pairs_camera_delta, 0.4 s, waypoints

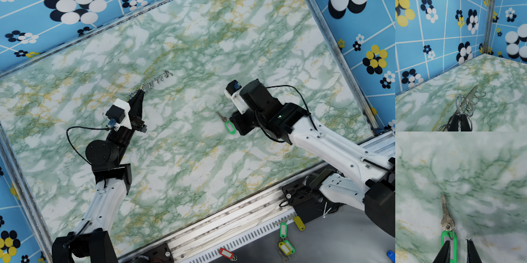R 118 -42 784, -42 -2 91, 77 -53 34, 15. L -155 -98 665, 42 -91 7, 91 42 -3, 2. Camera 815, 0 -4 -100

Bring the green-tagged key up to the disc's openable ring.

R: position x=-4 y=+0 z=+1 rotation rx=-13.2 ry=-10.1 rz=-5.5 grip=-3 | L: position x=+0 y=+0 z=+0 rotation rx=+0.1 ry=+0.0 rz=+0.0 grip=-2
